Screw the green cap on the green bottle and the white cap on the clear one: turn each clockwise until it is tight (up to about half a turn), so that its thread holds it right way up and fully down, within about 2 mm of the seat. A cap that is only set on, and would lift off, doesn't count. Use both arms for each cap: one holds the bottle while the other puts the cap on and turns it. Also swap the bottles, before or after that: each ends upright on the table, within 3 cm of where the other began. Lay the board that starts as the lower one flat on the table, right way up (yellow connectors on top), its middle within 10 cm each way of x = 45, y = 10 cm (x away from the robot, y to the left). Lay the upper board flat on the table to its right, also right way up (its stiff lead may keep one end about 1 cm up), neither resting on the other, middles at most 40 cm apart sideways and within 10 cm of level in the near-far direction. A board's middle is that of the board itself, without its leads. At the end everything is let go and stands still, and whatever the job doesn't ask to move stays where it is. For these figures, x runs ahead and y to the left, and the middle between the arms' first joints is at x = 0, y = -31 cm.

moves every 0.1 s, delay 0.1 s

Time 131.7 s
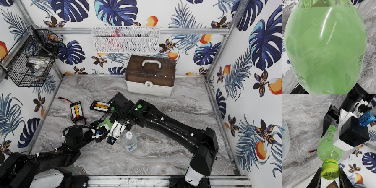C552 R474668342453583530420446526030 L460694351569525568549554431057

R500498499 L501497501
R500498499 L501498500
R500498499 L500498501
R500498499 L500498501
R500498499 L500498501
R500498499 L501498500
R500498499 L501498500
R500498499 L501498500
L500498500
R499500500 L500498500
R497502501 L500498500
R496504502 L501498500
R495506502 L501498500
R496506502494511504500
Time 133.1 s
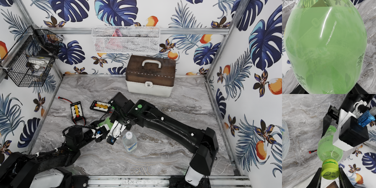C552 R474668342453583530420445526030 L460694351569524568549554431057

R496506502488521508500
R496506502482530511500
R497506502480535513500
R497506501478537513500
R498506502478538513500
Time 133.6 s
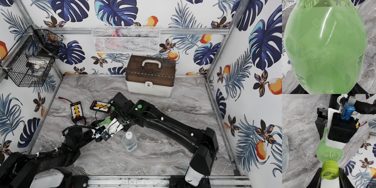C552 R473668342452582530437444554030 L460693351569523568549554432057

R498506502477539514500
R498506502477540514500
R498506502477540514500
R498506502477540514500
R498506502477540514500
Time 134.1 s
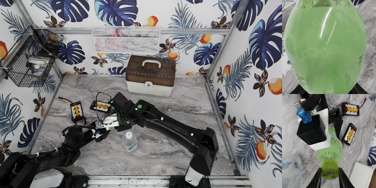C552 R473669342452583530479456587030 L460694351569524568549554431057

R498506502477540514500
R498505502477540514500
R498505502477540514500
R498505502477540514500
R497505502477540514500
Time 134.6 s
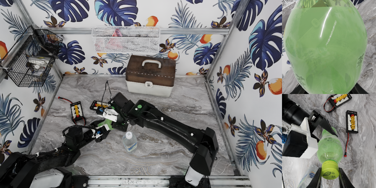C552 R474669341452583530528482594030 L460694351569524568549554431057

R497505502477541514500
R497504503477541514500
R497504503477541515500
R497504503476542515500 L499498502
R497504503472550518500 L498498502
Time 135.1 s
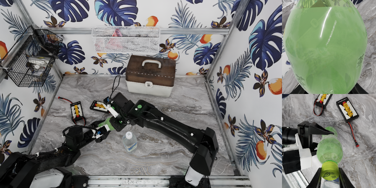C552 R474669341453583529566512574030 L461694350570525567548554430057

R497504503467559521500 L498498503
R497504503463566524500 L498497503
R497504503460569525500 L497497503
R496504502460569526500 L497497503
R496504501459570527500 L497498503
